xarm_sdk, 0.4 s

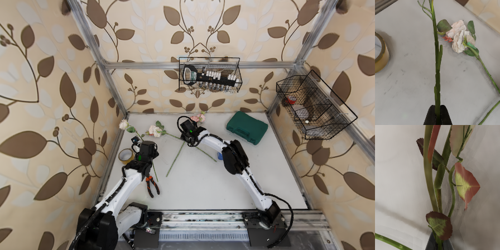R 487 88 22, 49 27 -83, -21 -89 -41, 3. L 315 293 151, 74 19 -65, 48 -82 31, 2. Camera -126 65 905, 64 1 -77, 0 -100 -1
right.set_servo_cartesian([486.7, 87.8, 22.1, -153.5, -21.8, -23.9])
right.set_gripper_position(24)
left.set_servo_cartesian([314.6, 292.6, 151.0, 154.6, -44.4, 48.8])
left.set_gripper_position(17)

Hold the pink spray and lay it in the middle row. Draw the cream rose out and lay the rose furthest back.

right.set_servo_cartesian([475.1, 83.5, 73.4, -154.0, -21.6, -21.4])
right.set_gripper_position(0)
left.set_servo_cartesian([320.3, 284.1, 166.8, 151.1, -45.4, 44.6])
left.set_gripper_position(0)
